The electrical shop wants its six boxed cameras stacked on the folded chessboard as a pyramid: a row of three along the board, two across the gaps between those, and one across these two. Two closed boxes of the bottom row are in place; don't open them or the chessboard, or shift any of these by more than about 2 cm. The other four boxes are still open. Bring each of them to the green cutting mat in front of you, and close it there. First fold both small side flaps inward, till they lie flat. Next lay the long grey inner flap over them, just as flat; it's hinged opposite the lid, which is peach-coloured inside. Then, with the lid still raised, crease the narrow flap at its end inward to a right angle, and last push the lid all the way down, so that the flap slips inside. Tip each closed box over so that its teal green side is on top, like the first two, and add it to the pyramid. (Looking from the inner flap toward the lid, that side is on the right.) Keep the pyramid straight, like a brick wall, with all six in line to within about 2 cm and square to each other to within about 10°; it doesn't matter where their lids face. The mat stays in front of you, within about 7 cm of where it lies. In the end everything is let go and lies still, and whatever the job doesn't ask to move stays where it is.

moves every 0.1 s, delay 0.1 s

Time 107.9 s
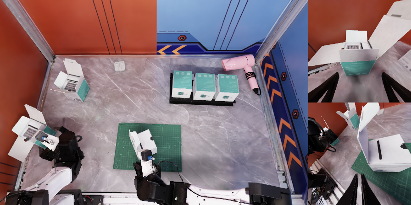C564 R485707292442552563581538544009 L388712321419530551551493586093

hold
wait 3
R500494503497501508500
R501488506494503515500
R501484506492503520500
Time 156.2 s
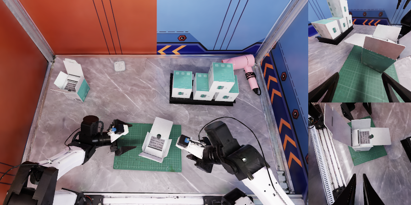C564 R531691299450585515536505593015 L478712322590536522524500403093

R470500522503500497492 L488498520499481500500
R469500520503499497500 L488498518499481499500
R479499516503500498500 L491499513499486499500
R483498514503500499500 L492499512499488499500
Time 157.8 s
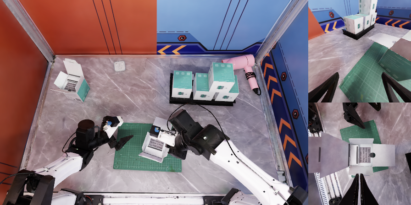C564 R515694308456590510531505595005 L471712331578539549553499415093

R497497504
R497497504
R497498503
R498500502
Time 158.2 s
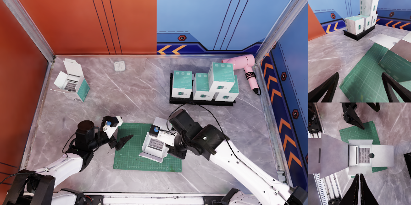C564 R514693309456589512532503595005 L471711331578537550555499416093

L501502499
L500503499
L500503499
L500503499
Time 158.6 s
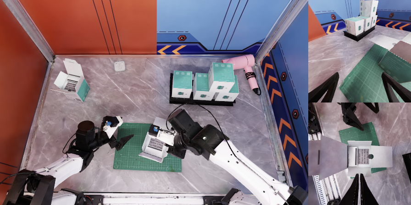C564 R514693309456589512532503595005 L472711331578537550555499416093

L500502500
hold
hold
hold
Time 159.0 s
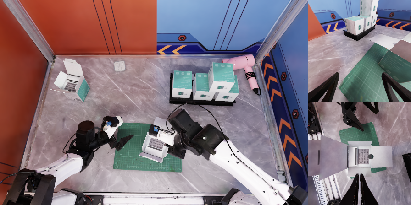C564 R514693309456589512532503595005 L471712331578537550555498416093

hold
L485500504499493500500
L470499509499486500500
L472499508499486500500
R497503500497501495500 L466494511499483500500
R494506500495501489500 L464492512500481499500
R490506501494502485500 L455493514499476499500
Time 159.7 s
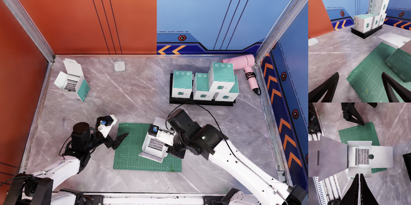C564 R512694309459591510531503595005 L462712334569539561567497426093

R491506501494503484500 L453495514498474499500
R486504503493503480500 L456495516498474499500
R480504505491502477500 L458495518498473499500
R475503508493501481500 L463497519498473499500
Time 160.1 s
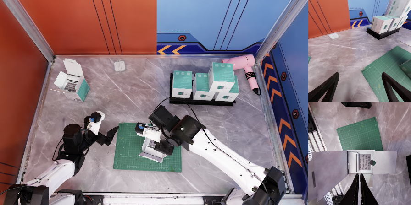C564 R502695313473596505532504595004 L450711339552540576583496445093

R479503507495502485500 L467496521498473499500
R484501507497502488500 L469493524499472499500
R480497509499501491500 L472491527500471499500
R482511508499500494500 L477490527501474499500
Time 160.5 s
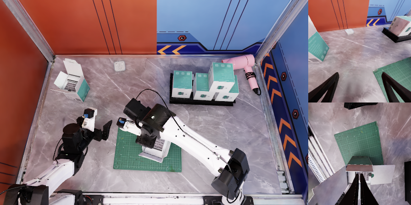C564 R490695318482598503532503595004 L442712344532543584594494467093

R486527505499500496500 L480490525501476499500
R490539504499499498500 L480489524502477499500
R491531505 L485488519503482499500
R506514505503499507500 L486489520502481500500
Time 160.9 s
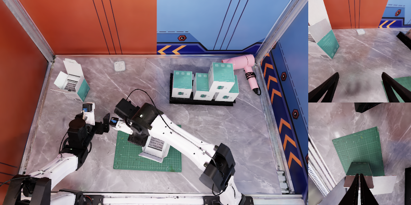C564 R486704319483599502531503595004 L438712350513545588599494488093

R522496504506499514500 L486490522501478500500
R525486502506499514500 L488490521501481500500
R521481504508499519500 L486492521501478499500
R516493503509498521500 L484494521500475499500
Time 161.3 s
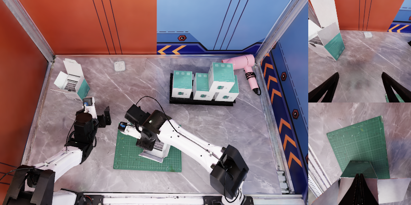C564 R493705318475597506532502595004 L437711356500545589600495502093

R521514492504498514500 L485495525500472499500
R519517490501497510500 L484494525500471500500
R516496491501497510500 L482494522500469500500
R524486487499497509500 L481496519499469500500
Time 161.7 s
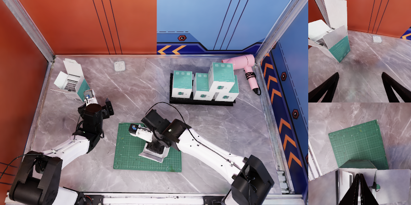C564 R498709315462592510531502595004 L436710365480546587597494525093

R530475484499497508500 L481497517498468500500
R530466484501497510500 L481498515497468501500
R532469483502496511500 L481500512497468501500
R537478480501495510500 L481501508496469501500
